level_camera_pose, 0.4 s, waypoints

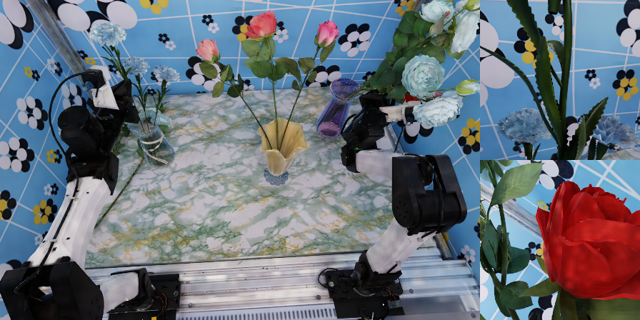R 418 542 569, 66 -23 71, 51 84 -19, 27. L -284 446 502, 18 -11 98, 98 1 -18, 3. Camera 827, -2 85 53, 100 2 0
R605635392566477571551584481027 L429612375518489598598501482003

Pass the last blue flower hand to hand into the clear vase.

R605638394565480573551583478028 L421629381504496600598479495000
